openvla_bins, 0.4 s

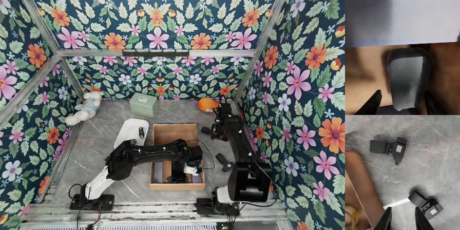R 248 116 852, 10 37 92, 95 24 -20, 33. L 25 326 823, -5 77 63, 3 63 -77, 62. Camera 882, 1 -64 -77

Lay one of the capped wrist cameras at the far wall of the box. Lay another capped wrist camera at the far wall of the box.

127 125 137 128 113 108 103 115 98 113 137 114 103 171
